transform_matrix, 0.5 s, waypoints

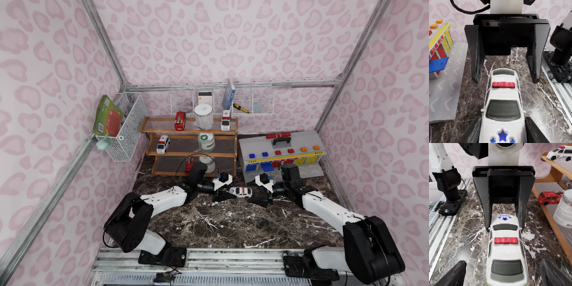R 233 -64 174, -1 96 -28, 100 0 -2, 71. L 236 6 168, 1 -96 -28, -100 -2 3, 39. Camera -133 25 898, 66 9 -74, 8 -100 -5
right matrix: 0.019 1.000 -0.007 0.233 0.280 0.002 0.960 -0.064 0.960 -0.020 -0.280 0.174; gripper: 0.071
left matrix: 0.029 -1.000 0.009 0.236 -0.285 -0.017 -0.959 0.006 0.958 0.026 -0.285 0.168; gripper: 0.039

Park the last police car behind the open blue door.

right matrix: -0.001 1.000 -0.003 0.238 0.273 0.003 0.962 -0.059 0.962 0.000 -0.273 0.169; gripper: 0.060
left matrix: 0.028 -1.000 0.009 0.235 -0.283 -0.016 -0.959 0.006 0.959 0.024 -0.283 0.169; gripper: 0.000
